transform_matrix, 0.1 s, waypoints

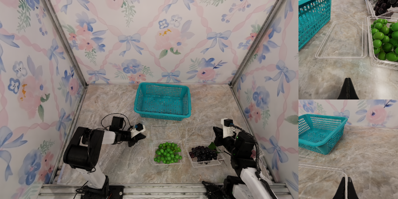R 286 -285 131, 90 24 -36, 24 -97 -4, 3. L 283 112 40, 17 -86 -48, -98 -19 1, 0. Camera -122 78 888, 63 0 -78, 0 -100 0
right matrix: 0.357 0.242 0.902 0.286 0.048 -0.969 0.241 -0.285 0.933 -0.043 -0.358 0.131; gripper: 0.003
left matrix: 0.104 -0.981 0.165 0.283 -0.465 -0.195 -0.864 0.112 0.879 0.013 -0.476 0.040; gripper: 0.000

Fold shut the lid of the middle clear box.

right matrix: 0.274 0.284 0.919 0.291 0.050 -0.958 0.281 -0.279 0.960 -0.031 -0.277 0.153; gripper: 0.000
left matrix: 0.103 -0.981 0.165 0.283 -0.474 -0.194 -0.859 0.112 0.874 0.010 -0.485 0.040
